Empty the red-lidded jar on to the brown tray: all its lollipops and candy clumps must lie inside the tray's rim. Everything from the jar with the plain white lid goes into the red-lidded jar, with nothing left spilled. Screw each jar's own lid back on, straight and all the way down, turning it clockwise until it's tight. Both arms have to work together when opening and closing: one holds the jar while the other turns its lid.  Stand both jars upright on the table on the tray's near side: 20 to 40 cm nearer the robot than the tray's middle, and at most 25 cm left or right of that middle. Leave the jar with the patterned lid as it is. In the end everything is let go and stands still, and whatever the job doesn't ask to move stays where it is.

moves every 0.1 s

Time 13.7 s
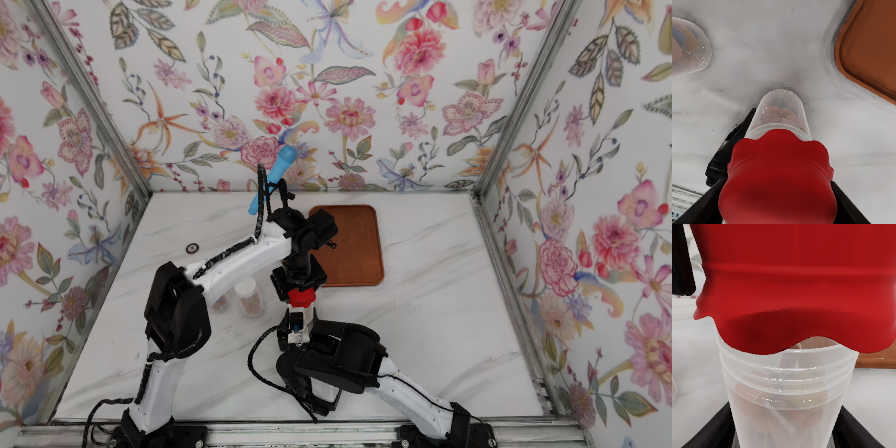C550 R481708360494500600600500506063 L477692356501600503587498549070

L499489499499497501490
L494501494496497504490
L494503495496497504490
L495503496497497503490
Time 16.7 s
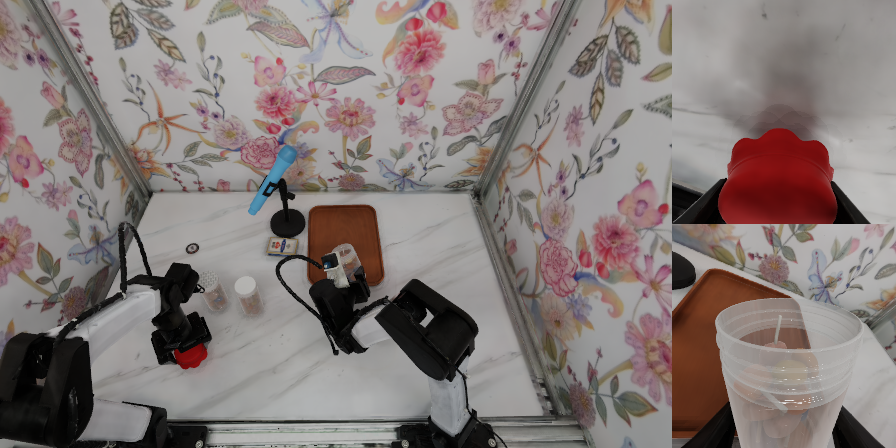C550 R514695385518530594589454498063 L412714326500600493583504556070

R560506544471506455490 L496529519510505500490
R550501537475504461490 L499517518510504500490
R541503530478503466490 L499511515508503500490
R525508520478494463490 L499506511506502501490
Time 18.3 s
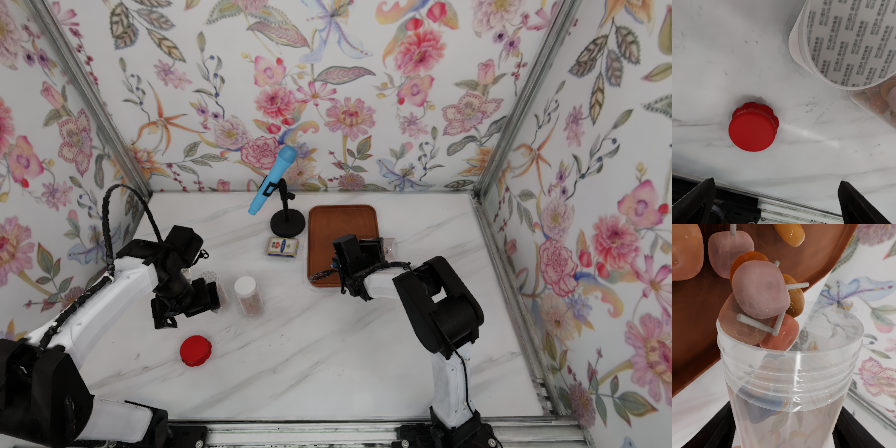C550 R530698403542548577479423560063 L419690341502600506593496535089

R507461505497491484490 L545472531495554503500
R505469505496492486490 L547489537495562504493
R504474504496494488490 L548494542497565503493
R503479504498496492490 L540494536499558501495
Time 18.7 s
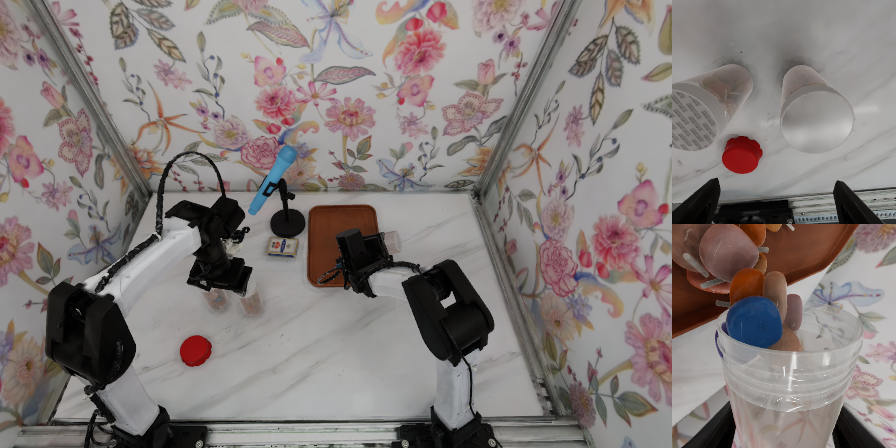C550 R531694403543548577465431563063 L434687358502600500598499479082

R501480505501497495490 L533493529500550500500
R501479506503498498490 L518493514500533500500
R500478507504499499490 L508494504500520500500
R501478507505500500490 L502495498500510500500
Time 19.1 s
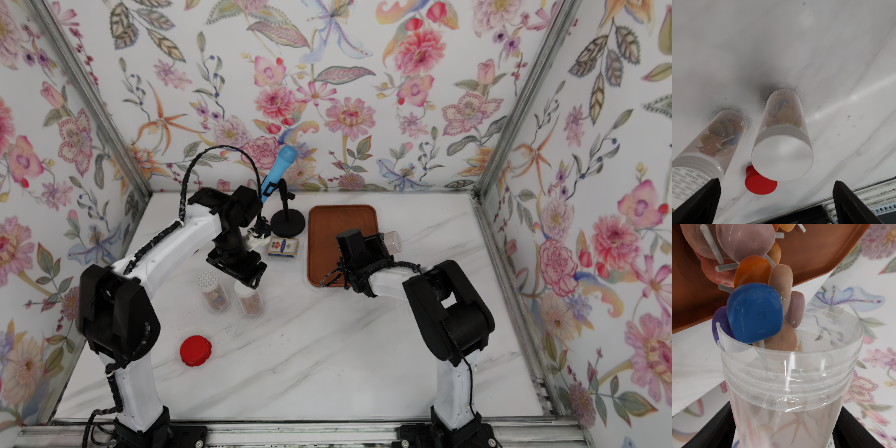C550 R531694403543548576461434564063 L439686365502600500586498450081

R501479507505500500490 L502495498500506500500
R500480506505500501490 L503495499501504500500
R500484506504500501490 L503495500501503500500
R499491504503501501490 L503496501
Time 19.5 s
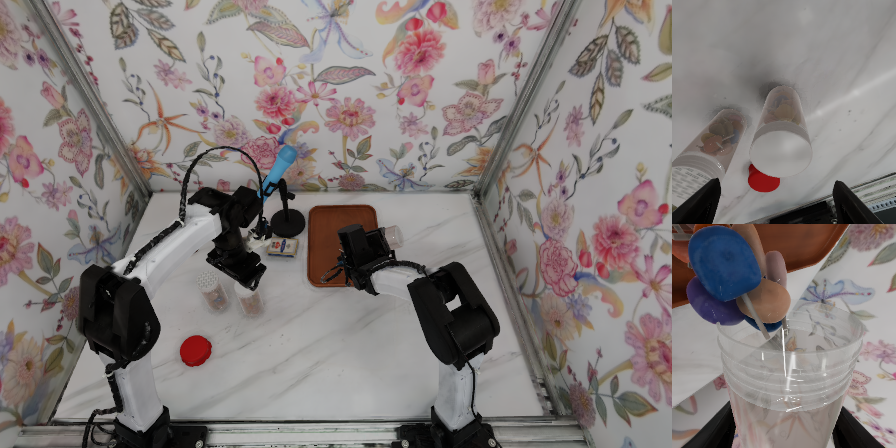C550 R531689404542546578461431562063 L439686364501600499584498447081

R499497502 L503496501
L501498501
R500502500
R501502500
R501502500
R500502500
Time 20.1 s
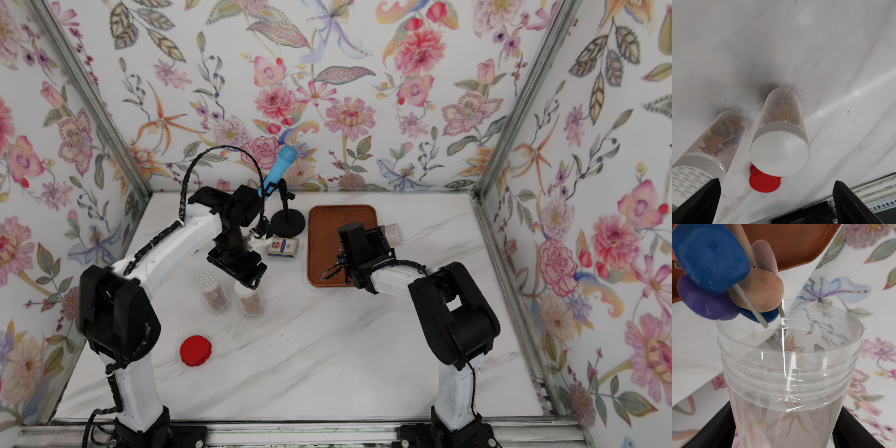C550 R531688405542546578462431561063 L439685365502600500584499446081

R500502500
R500502500
R500503500
R500503500
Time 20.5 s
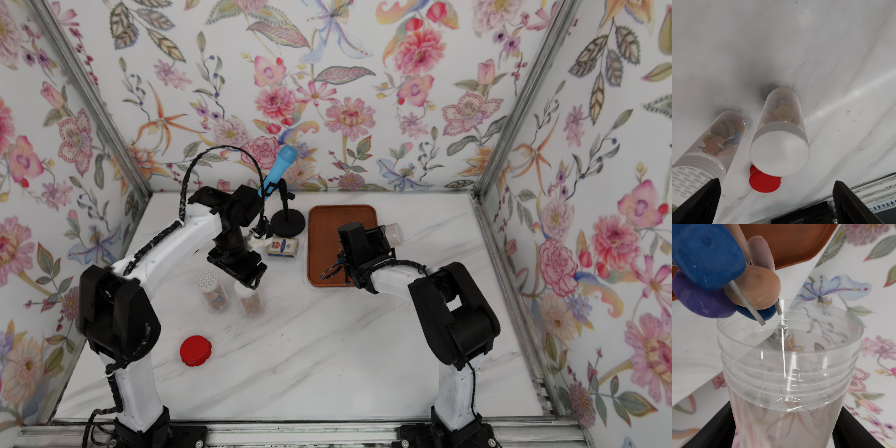C550 R531688405543545578462430561063 L439685365502600500584499446081

R500504500
R500504500
R500503499
R500503499
R500503499
R500503499
R500503499
hold
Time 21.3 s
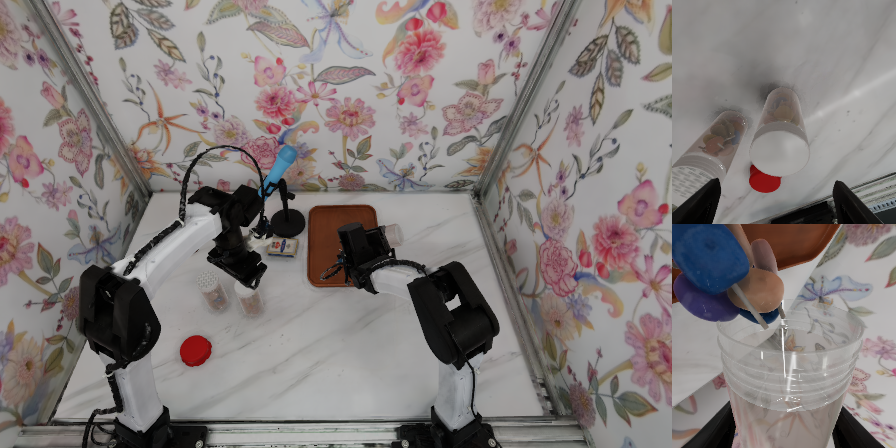C550 R531689405543545578462430561063 L439685365502600500584499446081

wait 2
R499489497502500506490 L500506500
R499477494504501512490 L500513499
R485471483511503532490 L500519499
R472465473518504550490 L499523498
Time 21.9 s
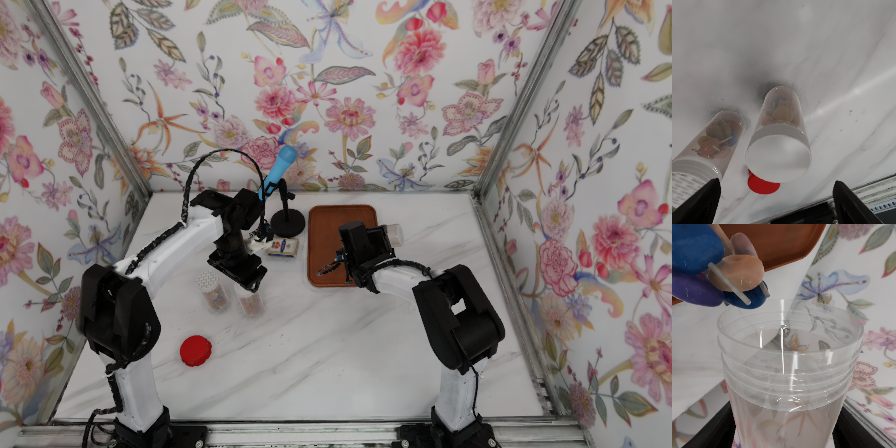C550 R531684403539546580476422558063 L439688364501600498584498446081

R460469464524506565490 L500521500
R452481458524505571490 L501520501
R446493456524506575490 L501515502
R444496455525507578490 L501511502
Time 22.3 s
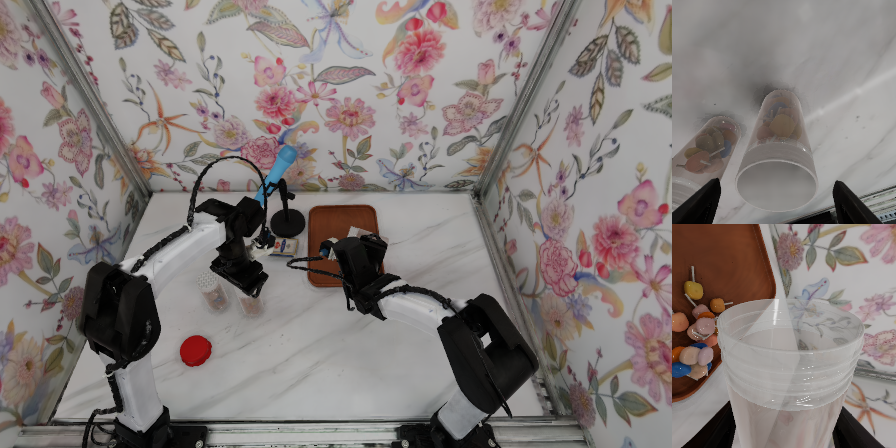C550 R519677389514543589533413537063 L439694364501600498584498446081

R440497454525508577490 L501506502502500499493
R440496453526508576490 L500505500502500499494
R443495454526510571490 L500504499501500499495
R448499454524512568490 L499503498
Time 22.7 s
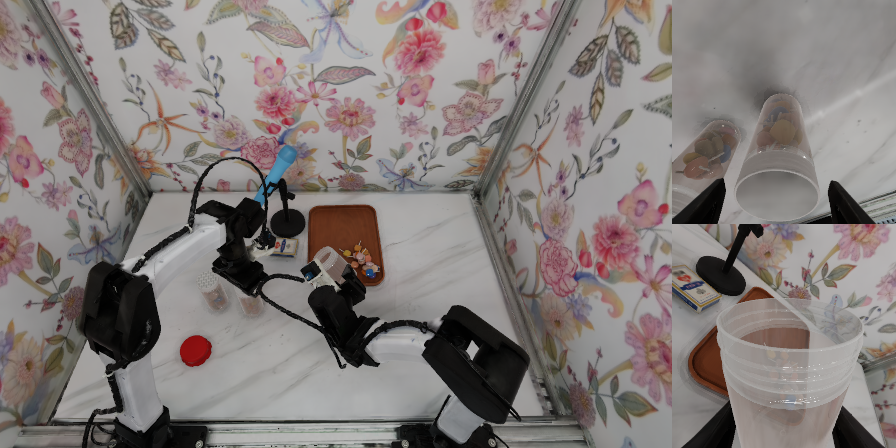C550 R500682371493527596582446521063 L439695364501600499584498446074

R455511458520512560490 L500501498
R462518460518512554490 L500501498
R474528468514511542490 L499500498501500499495
R480535474511509533490 L500499499501500499495
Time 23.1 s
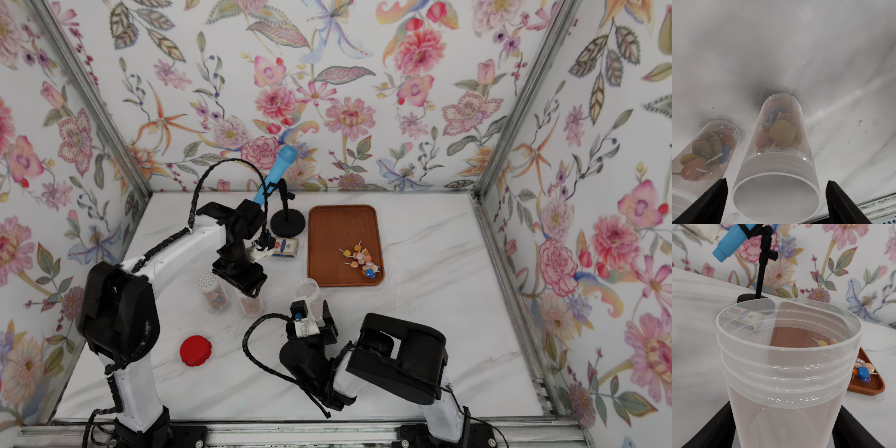C550 R487697356491511599597480511063 L439695364501600499584498446070

R485528483509508526490
R487521488507506521490
R493512493506504516490
R498509497504503511490
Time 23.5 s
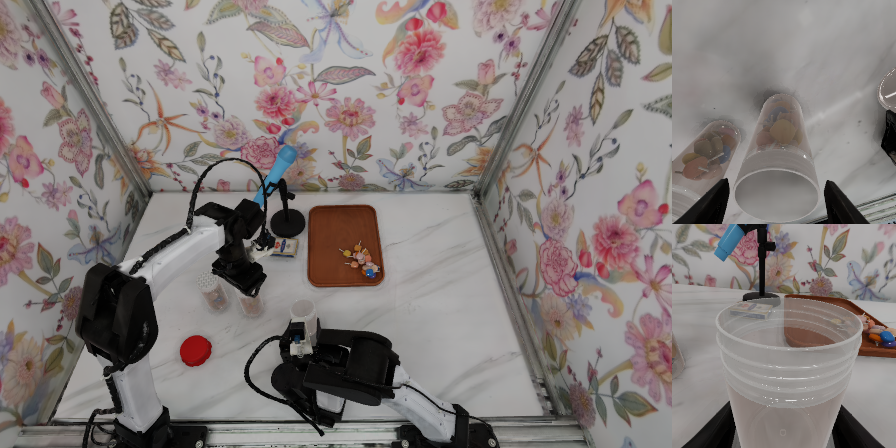C550 R484707352495504600600495505063 L439695364502600500584499446069

R501506499502502507490 L500500500499500500494
R500504499501501504490 L500500500499500501494
R500504499 L500500500500500501495
R500504499
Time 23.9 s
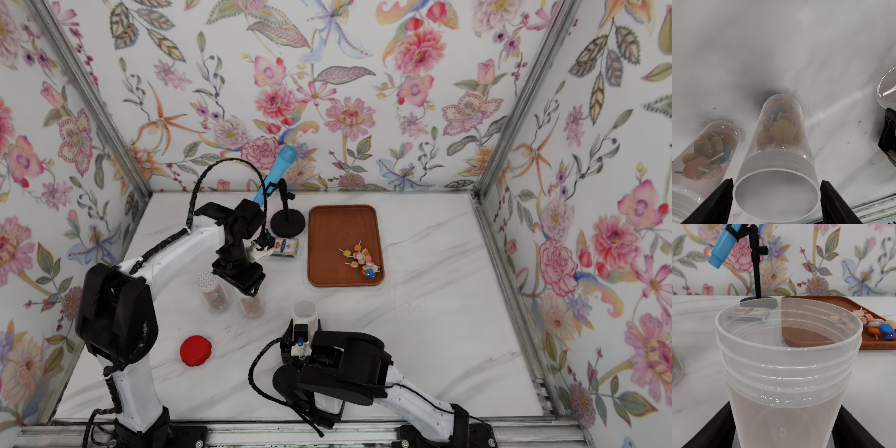C550 R484708352497502600600501503063 L439695364502600500584499446062

R500504499
R499504499
R499504499
R499504499
R499504499499499498524 L501500501500500500479
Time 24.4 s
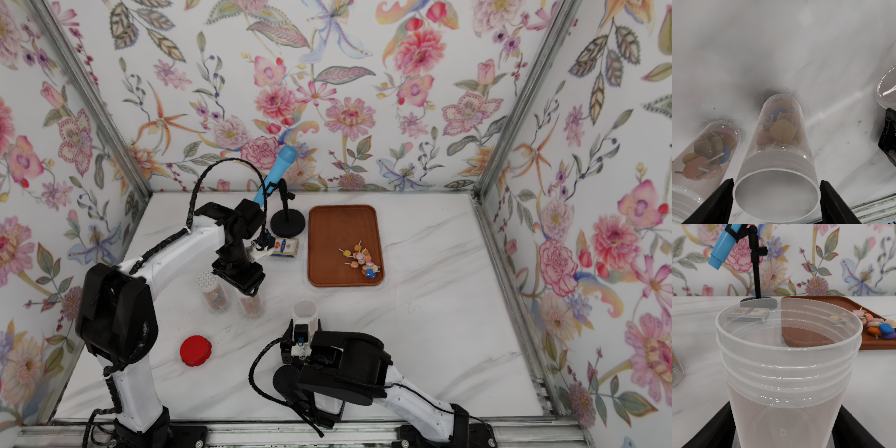C550 R484708352497502600600502503066 L439695364502600500584499446059

R499504499499499498524 L501500501500500500479
R499504499499499498518 L501500501500500500486
R499501499 L501500501500500500486
L501500501500500500486
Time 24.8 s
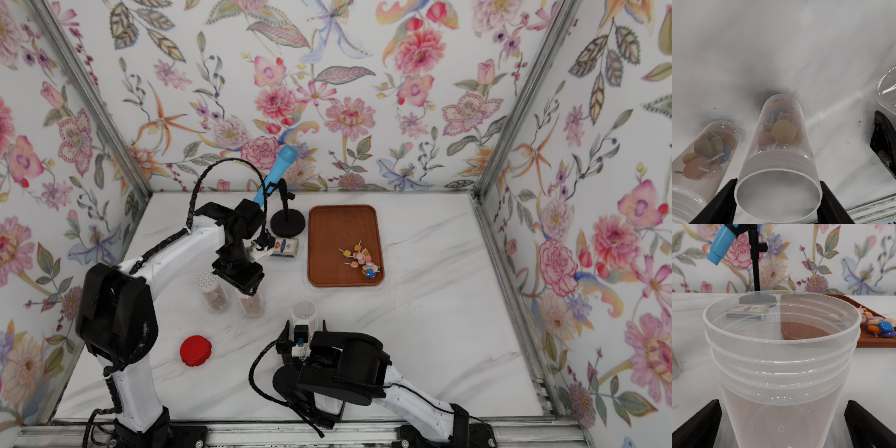C550 R485709352497503600600500503086 L439695364502600500584499446055

hold
R499497486497497500500 L500496501
R499495472495495500500 L500492500
R492491459492493499500 L502482498
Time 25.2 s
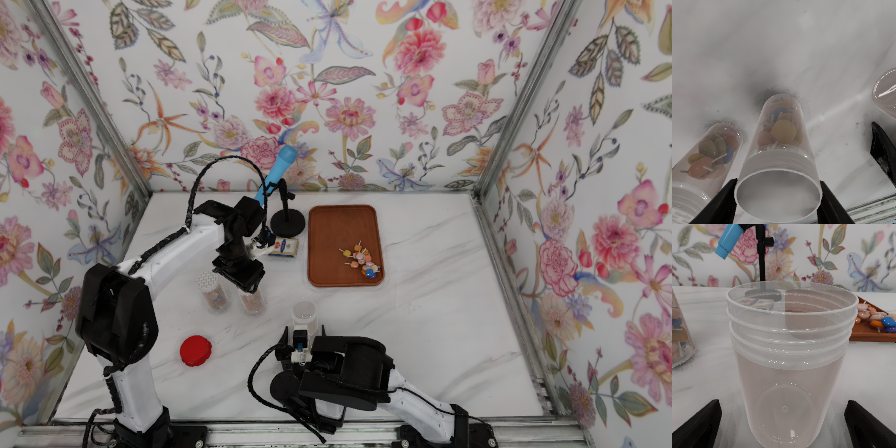C550 R483709347492506599600499508086 L440693365502600502584499445055

R486488454491493500500 L504474496
R466489472494497500500 L502480494
R449493491497502499500 L499491492496500501490
R440493515500505497500 L495503490495499502490
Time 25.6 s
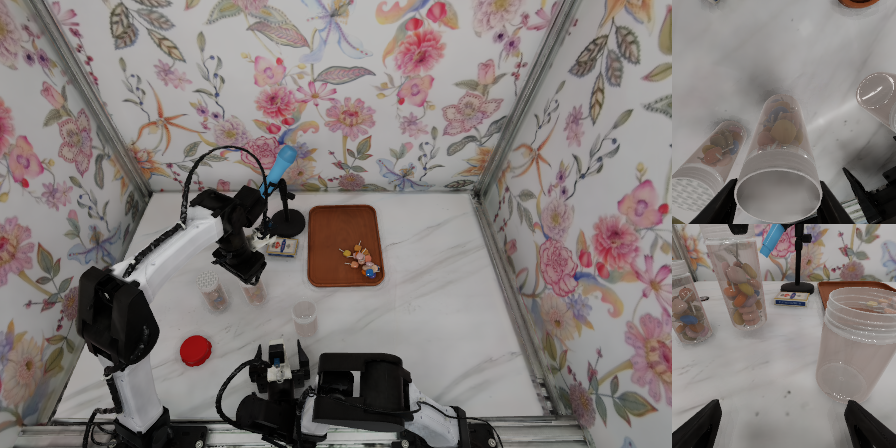C550 R466704337482512598598506517086 L442686366503600504583499445055

R443495529502506494500 L495505491495499502490
R461497535503506492495 L496505494496499501490
R472496536504505491495 L497505495496499501490
R487496523503503492500 L497505496497499501490
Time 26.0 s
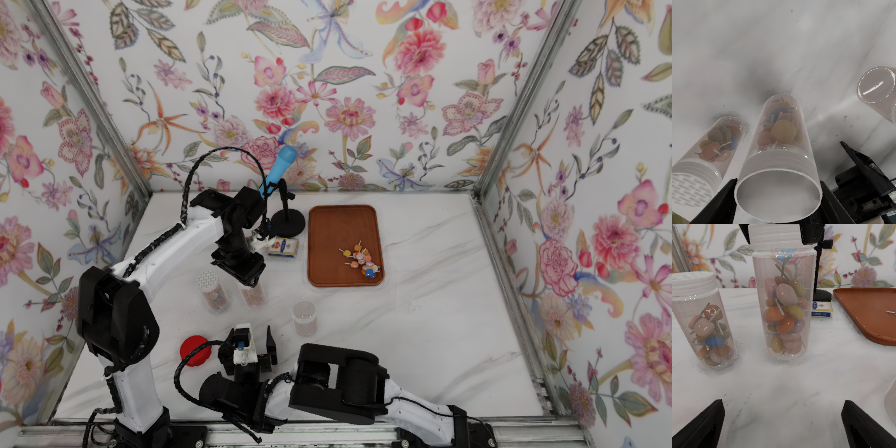C550 R451703346488510599599504512082 L441686365502600502584499445055

R494497512502501494500 L498505497
R499497505501500497500 L498503498
R499497504 L498503498
R499497504 L499502498
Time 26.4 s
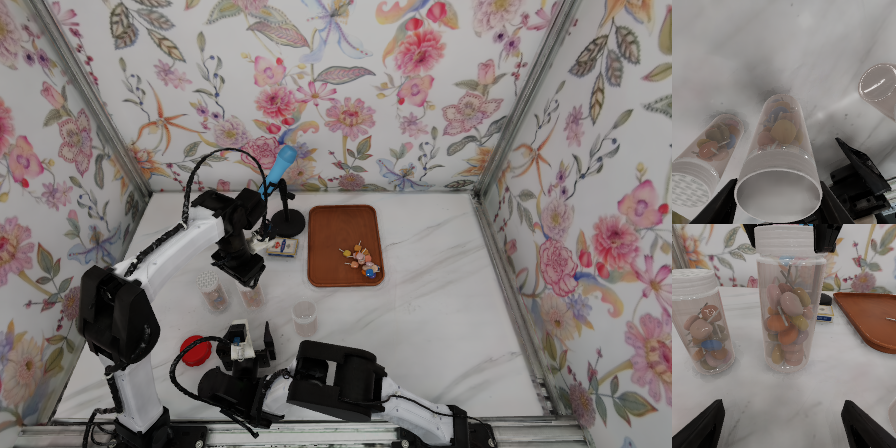C550 R450703348488510599599500512082 L441687364502600501584499446055

R499497503
R499497502
R499498502
R499499502
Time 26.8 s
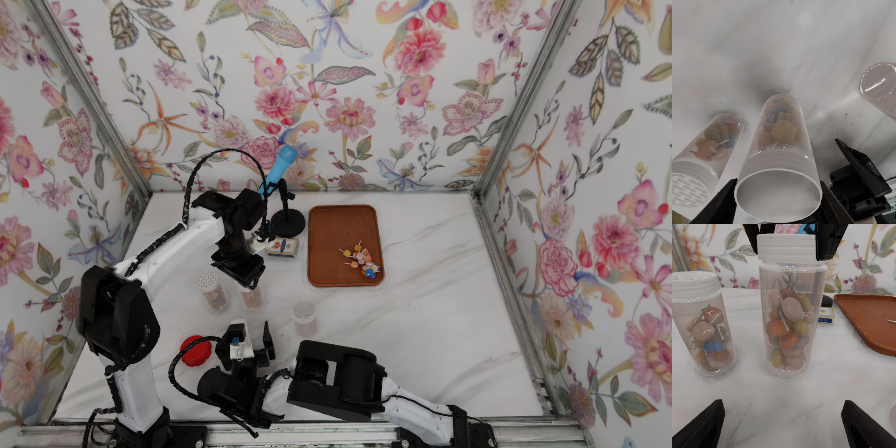C550 R450702348488510599599500512082 L441687364502600500584499446055

R500500501
hold
R502501501
R502501501
R501501501
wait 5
R501501516504501500500
R501502531508501500500
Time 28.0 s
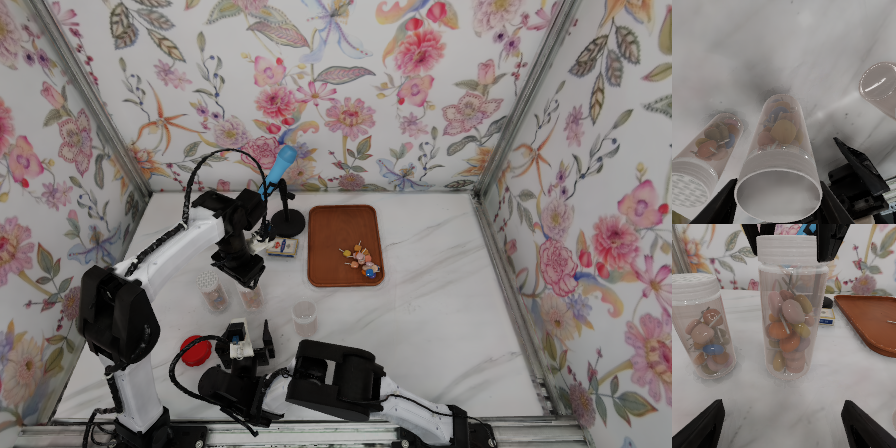C550 R450703350489508599599500511082 L441687364502600500584499446055

R500502545511500501500
R499498549513499501500
R494489537511497503500
R489482523508496504500
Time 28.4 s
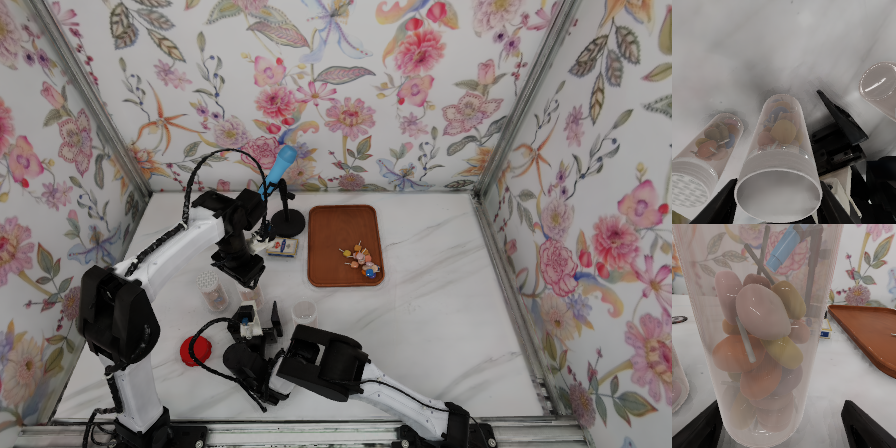C550 R453708365493499600600496507082 L441687364502600500584499446055

R489480510505496504500
R489484503503496504500
R492491500502496502490
R493494499501497501490
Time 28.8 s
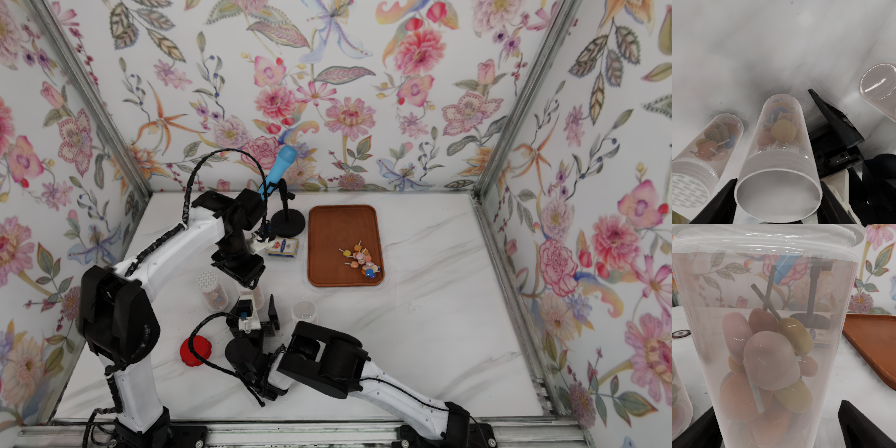C550 R451704367492496600600499508075 L441687364502600501584499446055

R494495498501497501494
R494495498501497501500
R495496498501497501500
R495496498501497501500
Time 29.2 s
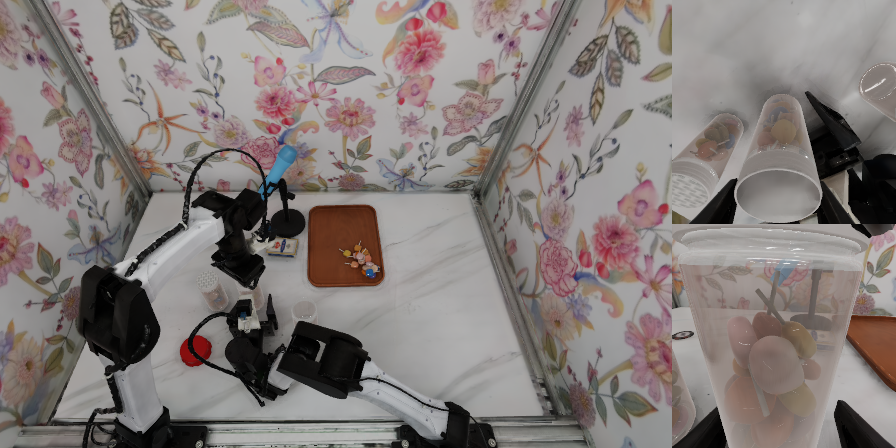C550 R451704367491496600600499509071 L441687364502600501584499446055

R496497498501498501492
R497498498500498501492
R498499499
hold
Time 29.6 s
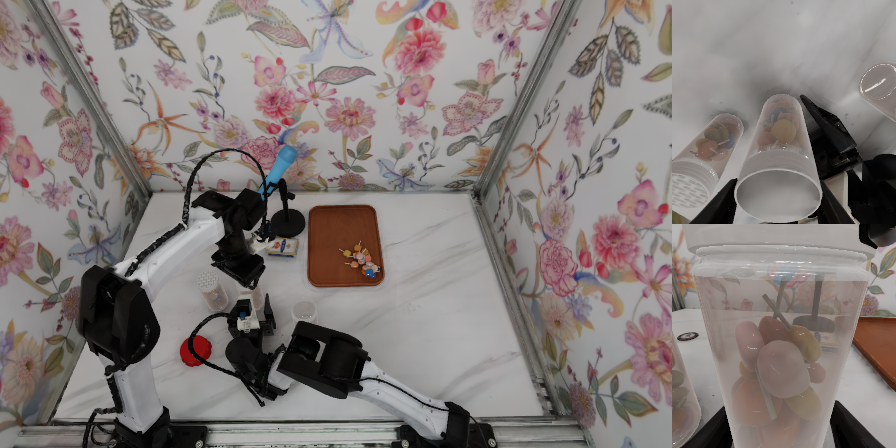C550 R450703367490495599599499510064 L441687364502600501584499446055

hold
hold
R501499500500501500472
R501499500500501500472
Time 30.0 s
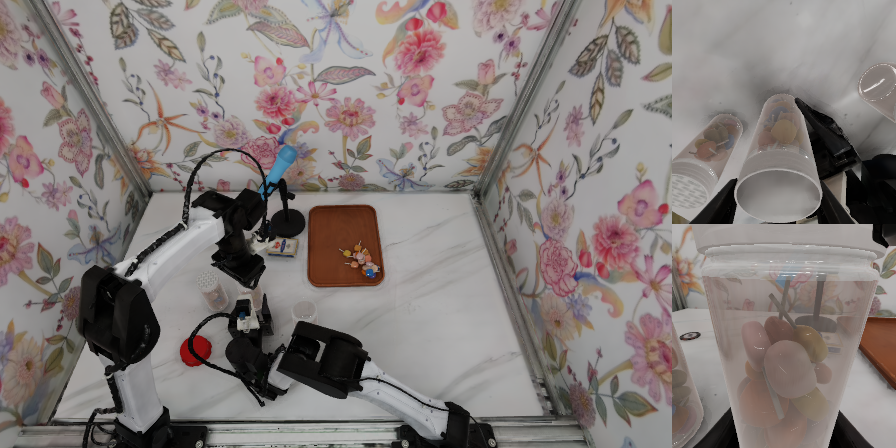C550 R450704367489495599599499511054 L441687364502600500584498446055

R501499500500501500482
R501499500500501500482
R501499500500501500482
L500500500499480499490
L500501500499460499490
L500501500500442500490
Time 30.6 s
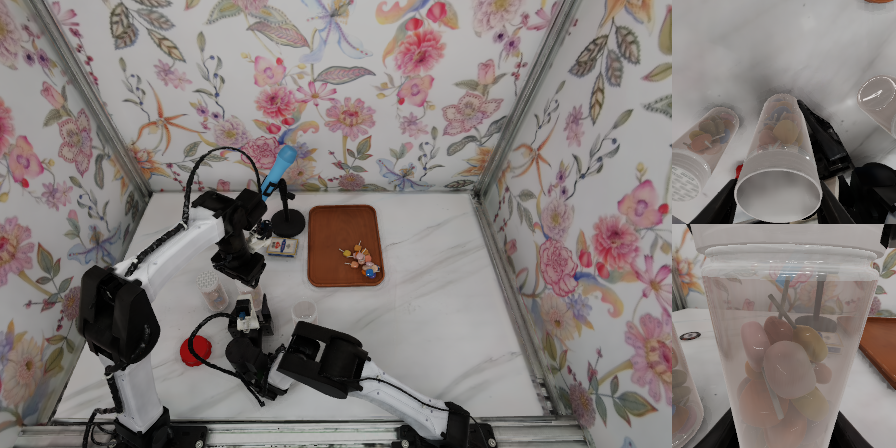C550 R450704367489496599599499511054 L441687363502600501593498463055

L500501500500433500490
L500502500500428500490
L500502500500426500490
R501498500 L499501500500425500490
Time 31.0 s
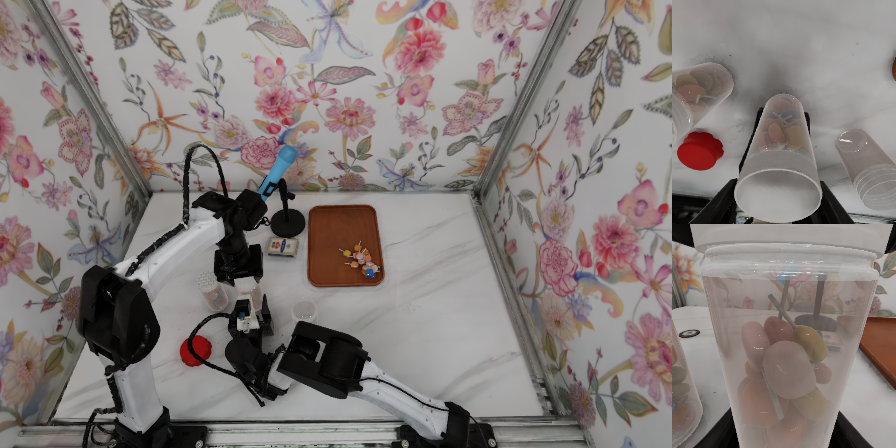C550 R450704367489496599599498511054 L443687360501600501596498528055

R501497500 L499501500500425500490
R501497500 L498501500500446500490
R501497500 L498501499500466501490
R501497500 L498500499500483501490
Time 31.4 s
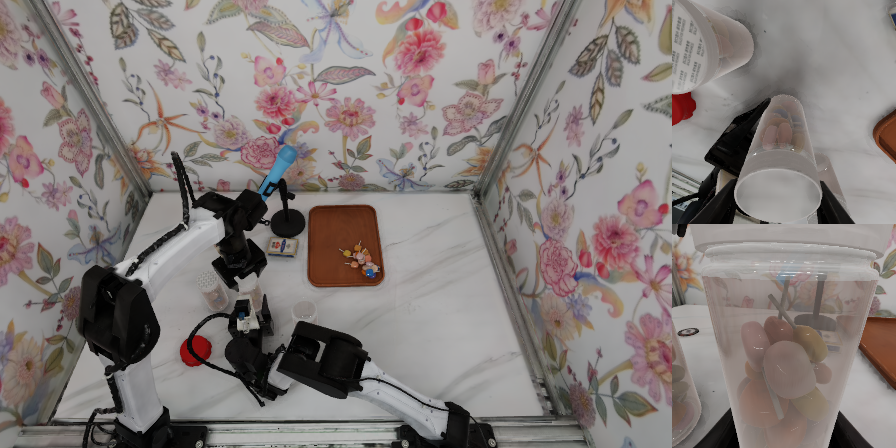C550 R450704367489496599599497511054 L445688360501600501570498571055

R501497500 L498500499500491501490
R501496501 L497500499500495501490
R500497500 L497500499500497501490
R500497500 L497500499
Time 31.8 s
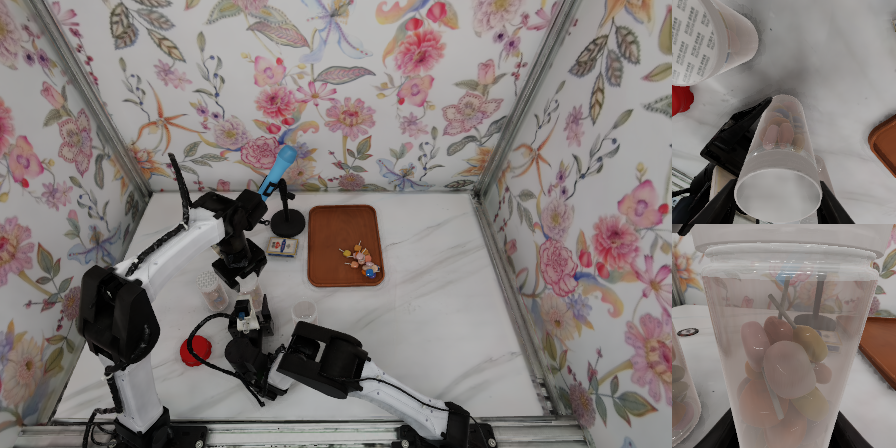C550 R450704367489496599599497511054 L446688360501600501566498575055

R500497500 L498500499
R500497501 L498500499
R500497500 L498500499
R500497500 L498501499
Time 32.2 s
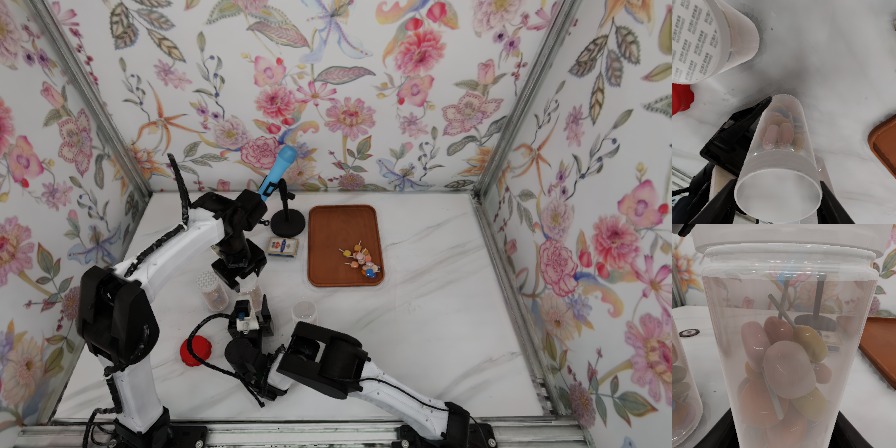C550 R450704367489496599599498511054 L446687359501600501565498576055

R500498500 L498501500
R500498501 L498501500
R500498500
R500498500
R500498500
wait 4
R500498500
L499494500
L499488500
L499482500
L499478501
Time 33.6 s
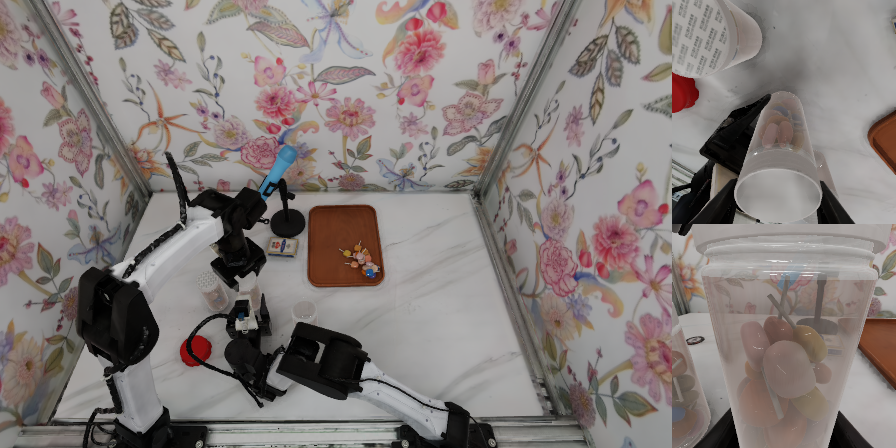C550 R449702367489494599599502511054 L446684359501600501566499575055

R502506501499500497490 L488482499
R502508501498500496490 L476489495
R502508500498500496490 L458492490
R503507501499500497490 L443492483
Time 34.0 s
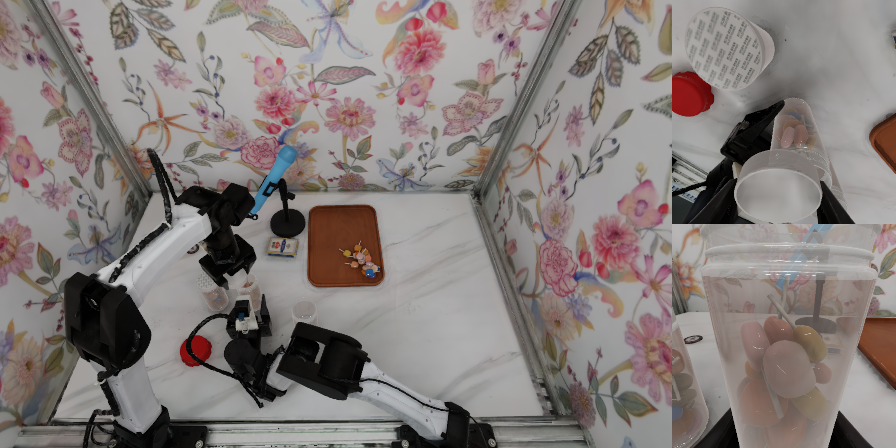C550 R450702367490495599600501510054 L437682357499600501565500576055

R504490500499499496490 L448493483
R503476499498497494490 L464493487501503498490
R509452495497497489490 L486492496503505496490
R512428493497496488490 L499493500504504495490
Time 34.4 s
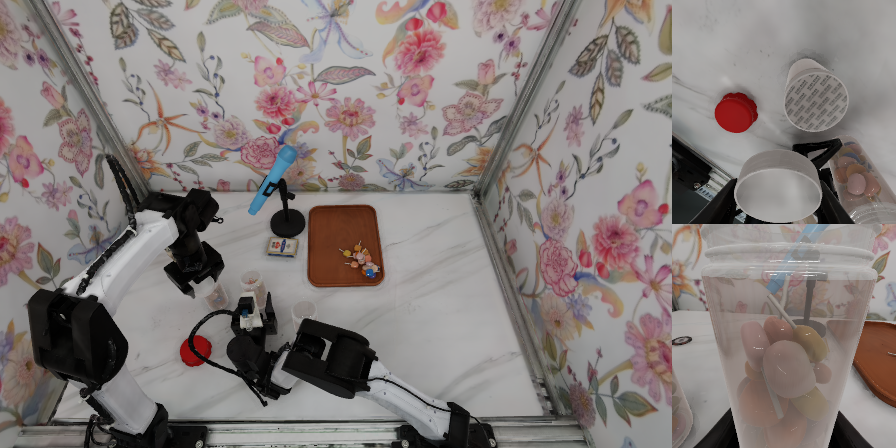C550 R454696366492497600600498508054 L423681352496600498564504577055

R531430486496496481490 L520497500504502492490
R548447481494496473490 L534502498503499489490
R562480477491496463490 L554507496504496484490
R567502476489496458490 L571511494504493479490
